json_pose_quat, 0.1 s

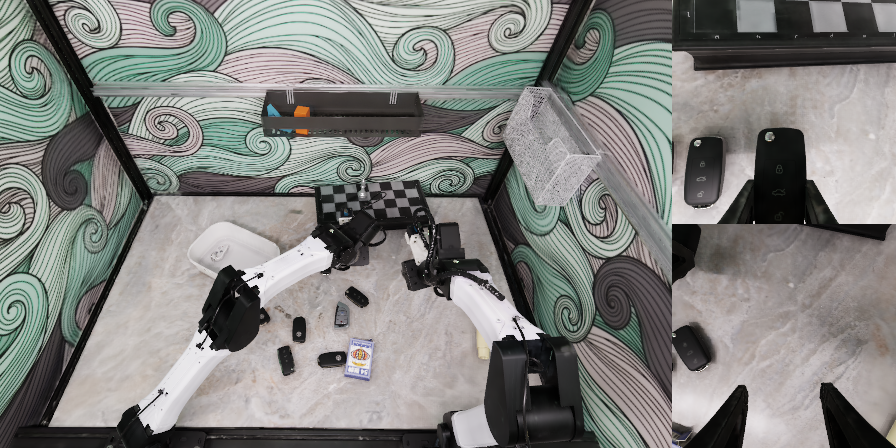R 369 -256 130, 57 16 -81, 29 -96 2, 49. L 458 -104 74, 56 -12 -82, -2 -99 13, 33. Camera -127 -63 887, 65 0 -76, 1 -100 0
{"right": {"position": [0.369, -0.256, 0.130], "rotation": [0.036, -0.940, -0.145, -0.307], "gripper": 0.049}, "left": {"position": [0.458, -0.104, 0.074], "rotation": [0.063, 0.953, 0.009, 0.295], "gripper": 0.033}}

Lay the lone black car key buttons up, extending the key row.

{"right": {"position": [0.373, -0.286, 0.128], "rotation": [0.003, -0.957, -0.004, -0.290], "gripper": 0.051}, "left": {"position": [0.453, -0.085, 0.028], "rotation": [-0.008, 0.962, 0.003, 0.275], "gripper": 0.000}}
